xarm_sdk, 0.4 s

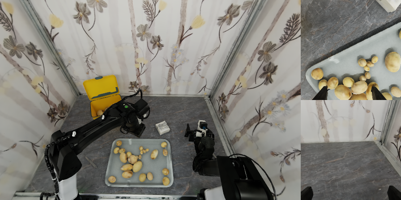R 366 -327 131, 98 -10 -15, -10 -100 1, 95. L 308 28 158, 15 -8 -99, -46 -89 0, 56. Camera -44 -50 803, 68 0 -73, 1 -100 1
right.set_servo_cartesian([366.3, -326.9, 130.9, 175.5, -81.3, -1.1])
right.set_gripper_position(849)
left.set_servo_cartesian([308.0, 28.1, 158.0, 179.8, -9.5, -27.2])
left.set_gripper_position(503)

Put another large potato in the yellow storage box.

right.set_servo_cartesian([366.3, -326.9, 131.1, 175.5, -81.4, -1.1])
right.set_gripper_position(850)
left.set_servo_cartesian([267.5, -14.8, 146.8, 179.3, -4.9, -27.1])
left.set_gripper_position(504)
